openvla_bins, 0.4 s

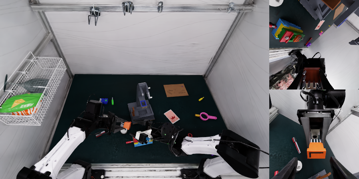R -5 198 732, -94 -21 26, 21 -98 -3, 64. L -56 182 741, 85 18 49, 22 -97 -3, 31. Camera 877, 1 -64 -77

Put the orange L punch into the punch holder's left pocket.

122 127 130 128 128 128 174 128 128 128 128 128 128 48
